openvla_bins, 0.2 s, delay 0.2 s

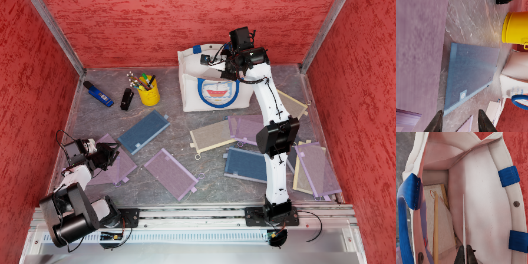R 83 -249 948, -40 -10 91, 12 -99 -5, 3. L -340 72 1013, 40 -31 86, 32 -84 -45, 36. Camera 982, -1 -47 -88

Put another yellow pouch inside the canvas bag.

128 129 129 128 128 127 0 128 128 128 128 128 128 98
